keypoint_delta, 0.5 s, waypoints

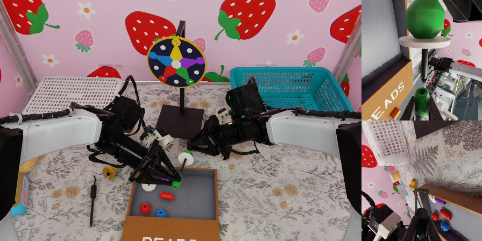R 32 593 474, -79 59 18, 53 80 -29, 14. L -19 572 356, 83 46 -31, 49 -87 2, 18. Camera 714, 0 73 69, 100 0 0

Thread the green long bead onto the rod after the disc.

R496500498507512494492489501 L496500503498505504504494504
